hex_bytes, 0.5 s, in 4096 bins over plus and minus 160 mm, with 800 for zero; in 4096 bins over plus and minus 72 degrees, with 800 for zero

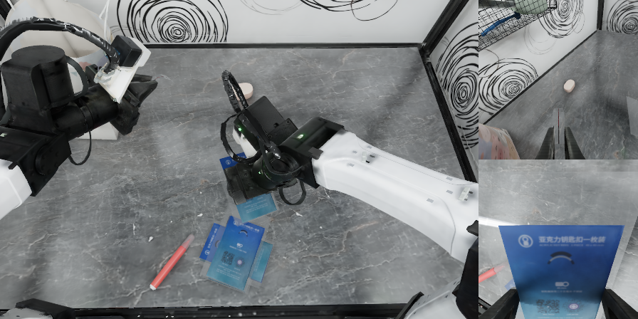R 31 613 269, -31 94 17, 88 22 41, 79. L -152 452 385, 56 38 74, 72 23 -66, 10. Camera 721, 1 88 47, 100 -1 0

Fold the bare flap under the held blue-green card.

44B51E9C87A162D45A4DE9722CE3F29F278E625FFF
